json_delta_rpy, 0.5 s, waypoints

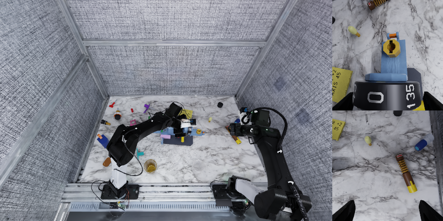R 284 -349 206, 61 -1 -80, 0 -100 1, 82. L 328 -74 136, 14 -69 -71, -97 6 -25, 88. Camera -132 55 878, 63 0 -78, 0 -100 0

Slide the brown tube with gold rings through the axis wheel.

{"right": {"position": {"x": -15.9, "y": -46.7, "z": -72.9}, "rotation": {"roll": -5.9, "pitch": -2.1, "yaw": 12.4}, "grip": 0.71}, "left": {"position": {"x": -6.8, "y": 25.0, "z": 37.1}, "rotation": {"roll": -0.9, "pitch": -0.9, "yaw": -0.7}, "grip": 0.94}}
